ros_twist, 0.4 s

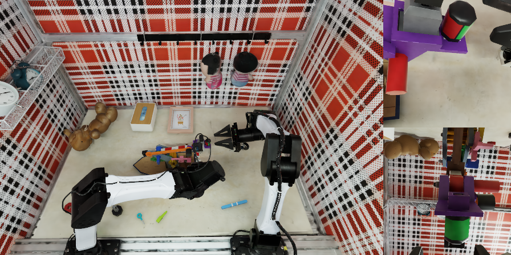R 374 -175 192, 2 97 -24, -100 0 -9, 40. L 273 -123 162, 78 -25 -57, -9 -95 28, 30. Camera -133 -64 879, 64 0 -77, -1 -100 -1

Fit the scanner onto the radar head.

right_twist: {linear: {x: -0.026, y: -0.021, z: 0.019}, angular: {x: 0.00, y: -0.16, z: 0.03}}
right_gripper: {position: 0.040}
left_twist: {linear: {x: -0.023, y: -0.016, z: -0.032}, angular: {x: 0.11, y: 0.04, z: -0.26}}
left_gripper: {position: 0.029}
